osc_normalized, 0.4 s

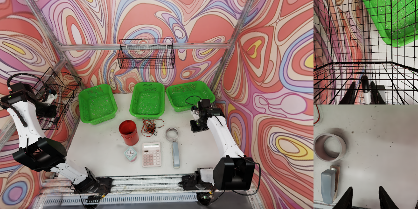R 266 -304 169, 24 5 -97, 17 -99 -1, 40. L 317 520 294, 38 21 -90, -6 -97 -25, 22. Camera -122 -65 881, 64 0 -77, -2 -100 -1

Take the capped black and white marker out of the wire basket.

[0.000, 0.000, 0.000, 0.000, 0.000, 0.000, 0.12, -0.002, 0.009, -0.069, 0.000, 0.000, 0.000, 0.52]
